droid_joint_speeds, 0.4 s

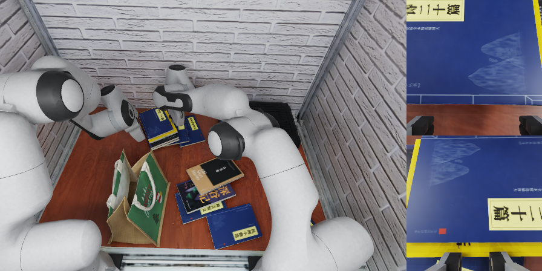R joints 22 66 13 -56 -3 120 -42, 665 100 62, -9 14 -99, 90 44 -2, 25. L joints 9 35 -13 -120 -20 161 126, 592 248 49, 11 -25 -96, -90 -44 1, 78. Camera -115 -40 891, 63 -1 -78, 1 -100 3

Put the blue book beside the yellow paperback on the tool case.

[0.00, 0.02, 0.00, 0.02, 0.00, 0.00, 0.00, 0.67, 0.00, 0.02, 0.00, 0.01, 0.00, 0.01, 0.01, 0.00]
